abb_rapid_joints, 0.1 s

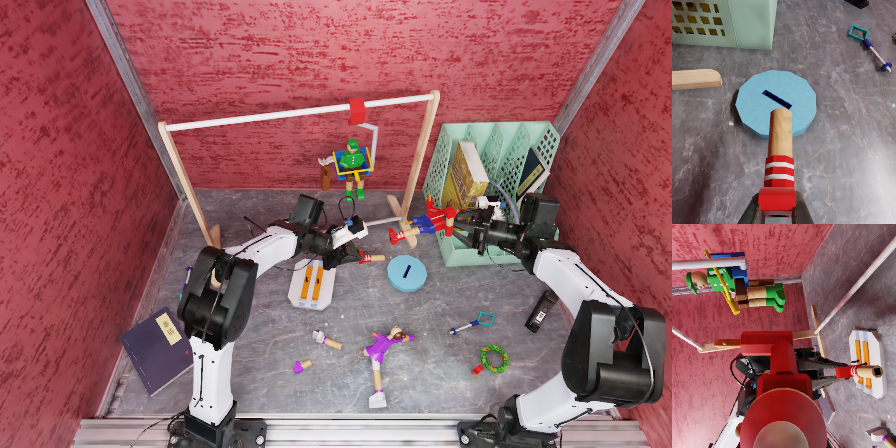R joints -8 91 63 -3 -68 64, 408 -206 255, 45 87 -21, -14 -17 -98, 26. L joints -22 116 82 -20 49 43, 398 4 130, 7 -85 -53, -99 -11 4, 16. Camera -119 73 890, 63 -1 -77, 0 -100 2
T_ROB_R: MoveAbsJ [-7.7,91.4,62.8,-3.1,-67.9,63.5], vmax, fine, tool0;
T_ROB_R: g_MoveTo 25.7;
T_ROB_L: MoveAbsJ [-22.1,115.8,82.1,-19.6,48.6,42.6], vmax, fine, tool0;
T_ROB_L: g_MoveTo 16.4;

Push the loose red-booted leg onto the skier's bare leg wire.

T_ROB_R: MoveAbsJ [-8.1,90.3,61.0,-1.3,-67.3,64.2], vmax, fine, tool0;
T_ROB_R: g_MoveTo 0.0;
T_ROB_L: MoveAbsJ [-22.2,110.4,85.2,-19.4,49.6,30.6], vmax, fine, tool0;
T_ROB_L: g_MoveTo 0.0;
